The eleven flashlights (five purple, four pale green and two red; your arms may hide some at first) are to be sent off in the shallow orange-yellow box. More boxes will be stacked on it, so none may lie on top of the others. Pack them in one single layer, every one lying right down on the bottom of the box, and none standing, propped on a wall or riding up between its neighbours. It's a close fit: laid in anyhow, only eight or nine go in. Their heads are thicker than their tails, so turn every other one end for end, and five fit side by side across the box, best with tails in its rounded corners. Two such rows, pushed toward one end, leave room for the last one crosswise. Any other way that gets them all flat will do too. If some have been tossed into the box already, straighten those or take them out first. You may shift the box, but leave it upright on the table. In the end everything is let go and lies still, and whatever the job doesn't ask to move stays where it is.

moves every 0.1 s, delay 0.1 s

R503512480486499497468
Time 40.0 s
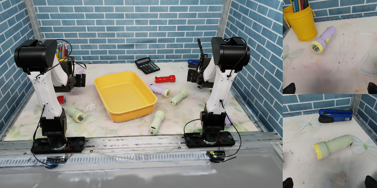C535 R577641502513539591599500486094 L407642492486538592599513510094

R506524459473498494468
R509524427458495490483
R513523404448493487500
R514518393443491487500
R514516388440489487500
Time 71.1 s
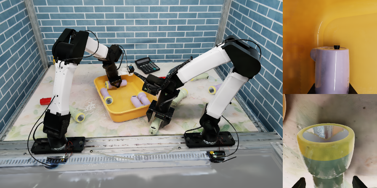C535 R514660423479597508592523467061 L464660503514591539535532412036

L494506507501497501490
L493506505
L493507505
L493506505
L494506504
L496503504
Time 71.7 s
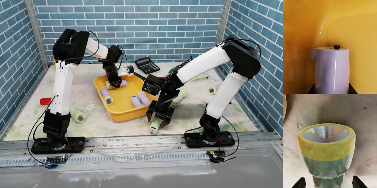C535 R514660423479597507592523468061 L463661504513591540536533413036

L499500503
L499500503
L499500503
L499500502
L499500502
L499500502
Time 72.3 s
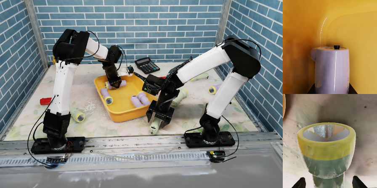C535 R514660422479597507592523468061 L463661505513591540536533413036

L499500502
L499500502
hold
hold
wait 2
R500500500500500500460 L499500500500500500514
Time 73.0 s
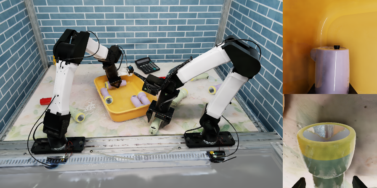C535 R514660422479597507592523468061 L463661505512591540537533413036

R500500500500500500460 L499500500500500500507
R500500500500500500460 L499500500500500500506
R500500500500500500465 L500501498
R500500500500500500465 L501500497
R500500500500500500465 L501500497
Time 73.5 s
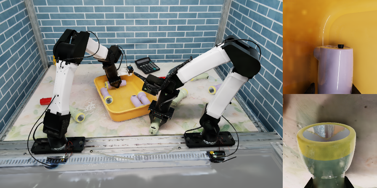C535 R514660422479597507592523468036 L462661506511591541537534414043

L502500497
R505488498499500498490 L502491496
R510477497498500496490 L503482494
R512455496498500495490 L500467487497501500500
R510436497498499496490 L498453481496500500500
R493425506501490496490 L483440467492495499500
R481424512502480494490 L467432455489491497500
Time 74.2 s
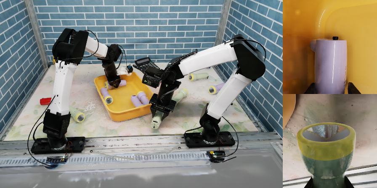C535 R515644422481598506593520469036 L460656502509593536537530412043

R464447522502468489490 L449440446485485497519
R453469529502460485490 L438452441482482496519
R448489533500457483490 L435469435479481497511
R446496534499456483490 L435481430476481498500
R450494531499461487490 L436485430476481498500
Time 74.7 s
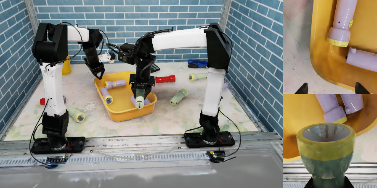C535 R491632434494600501599506510036 L434637488503597524559518422061

R457493528498466490490 L438483434478480498500
R472493520499476493490 L446482442482482498500
R482493515500483495490 L454482449486484499500
R496494507500490496490 L472487459489490499500
R503494503501494496490 L483491468491494499500
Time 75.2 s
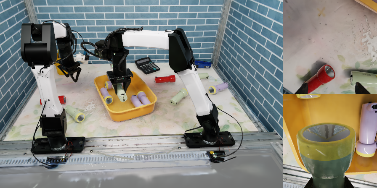C535 R474632443499600498592502538036 L408634472498600506579505439061

R506495501501497497490 L495492477494498499500
R505496502501498498490 L501492482496500498500
R502496503 L504492486497502498500
R501496503 L506492487498502499500
R501496504 L506492488498502499500
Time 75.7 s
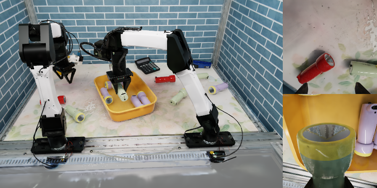C535 R475631442501600498591500541036 L406634469498600502581502442061

R500497503 L506492489498502499500
R501500502 L506493490
L505494493
R500502501 L503497496
L503500499
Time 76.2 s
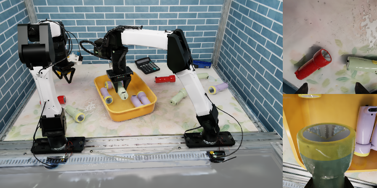C535 R475630443501600499591499541036 L406632466499600500581501441061

L502501500
L502501501
hold
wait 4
R484508502497499511490
R467518504495498521490
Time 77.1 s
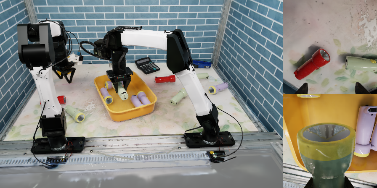C535 R475631443501600499591500541036 L407631466499600500581501441061

R465536504492498523490
R465542503492498524490
R471534498495498520490
R476527495497498516490
R479517494499498513490
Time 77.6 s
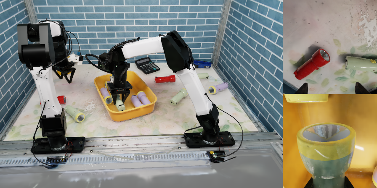C535 R471652444489599489591514539036 L407631466499600500581501441061

R483513495500498510490
R486513495500498508490
R489514495499499506490
R491514494499499505490
R492513494499499504490
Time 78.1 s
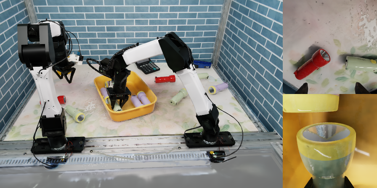C535 R468657445483598491590519540036 L407631466499600500581501441061

R493510494498499503490
R494507493498499503490
R495506493498499502490
R495504493498499502490
R496504492497499502490
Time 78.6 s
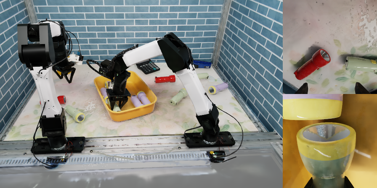C535 R467658445482598491590520540036 L407631466499600500581501441061

R496504492497499502490
R497504492498499502490
R498503494
R498502495
R499500497
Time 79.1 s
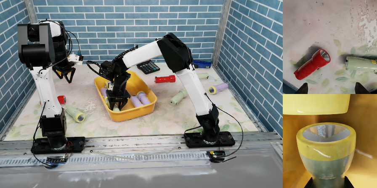C535 R467660444480598490589522540036 L407631466499600500581501441061

hold
hold
hold
R501500499499500499514
R501500499499500499507
R501500499499500499506
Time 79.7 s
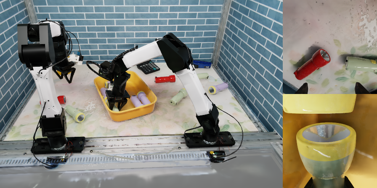C535 R466660444480597489589523540040 L407631466499600500581501441061

hold
R502500501
R501500502
R501500502
R502490503
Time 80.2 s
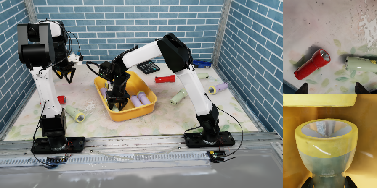C535 R467660443481597488589523540042 L407631466499600500581501441061

R503480503
R508462504500501499500 L514501500502498498500
R512446505500501499500 L528501500504497497500
R530435512500507497500 L553499501507496495500
R549431518499512496500 L569493504511494493500
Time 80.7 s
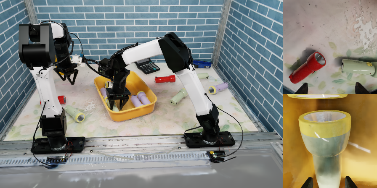C535 R468654442484598486590520540042 L412634465500600499580499440061

R571442530499519493519 L581488507514493492500
R581456536499523492519 L584488510515492491500
R586475536498525490511 L585489510514492490500
R591490532498525487500 L586489509514492489500
R591497531498525486500 L585489508514492489500
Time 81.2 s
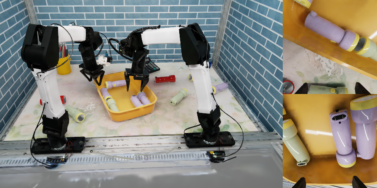C535 R493637455488598486598514514061 L446634465508599509578499437061

R591497531499525486500 L586490509514493490500
R589495534501525486500 L586491511513493490500
R588495536503524486500 L587491515514493490500
R589495535503524485500 L587488517515492490500
R590496532503524485500 L586487517516493490500
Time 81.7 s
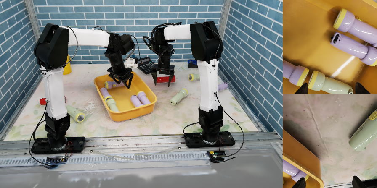C535 R530639473499599486597497474061 L484635461519596519576498434061

R592497530502524484500 L587486517516493490500
R591498531502524484500 L587487516515494490500
R590499533502524483500 L588489516515494489500
R590500533502524483500 L588492515515495489500
R590500531503524483500 L575503512513495491500
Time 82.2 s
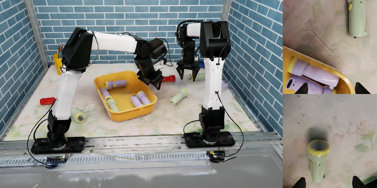C535 R564640487510599486580484442061 L520636461528591530574499433061

R590500530503525483500 L564512511512496492500
R581499527503522485500 L539511512509495494500
R573499524503520486500 L524505515508495494500
R553498515501514489500 L514492517507495494500
R538496508500510491500 L510484518508495493500
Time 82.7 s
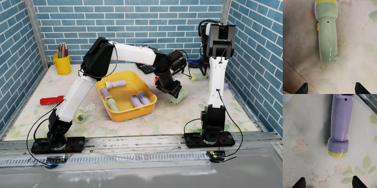C535 R594642500519597487556478420061 L535645459531589533573500432061

R523495502499505494500 L508484516507495494500
R514495498499503495500 L507485515506496495500
R510495497499502496500 L505487514505496496500
R508496497499501496500 L505487514505496496500
R508496497499501496500 L505488513505496496500
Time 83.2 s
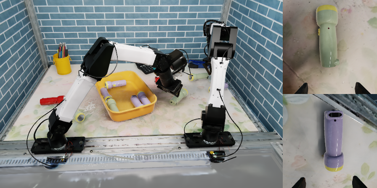C535 R598642501520597486553477418061 L536644460532588536575500433061

R508496497499501496500 L504491510504497497500
R507496498499501496500 L501495507502498499500
R505497499 L500498504
R503498500
L498504499
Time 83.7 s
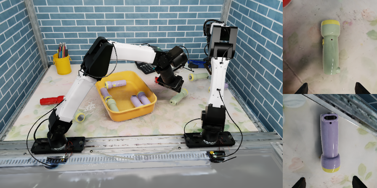C535 R599641500524596485552475418061 L538640463534585541576500435061

L498505498
L498505497
L498504497
L498503497
L498502498
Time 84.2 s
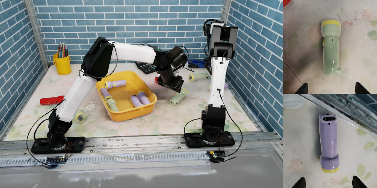C535 R599641500524596485551474418061 L538641464534585541577500436061

L499502498
L499502498
L500501498
hold
hold
